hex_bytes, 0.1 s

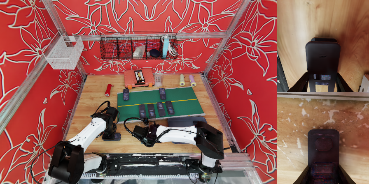R 42 835 265, -5 95 32, 99 1 14, 47. L -195 820 270, -5 100 -2, -1 2 100, 47. Camera 864, -2 79 61, 100 2 0

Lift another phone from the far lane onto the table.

80080080080C8077F4F78800800800800800800F92
